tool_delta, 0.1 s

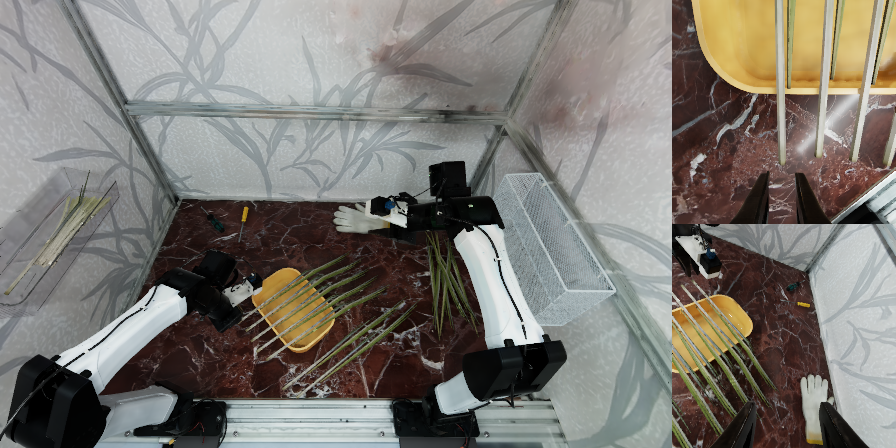R 106 536 455, -75 55 36, 9 -45 89, 44. L -244 783 327, 16 98 15, 67 1 -74, 20. Camera 895, 2 77 64, 100 -3 0

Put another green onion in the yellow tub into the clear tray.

R521495502505510499501 L509500503500504497501
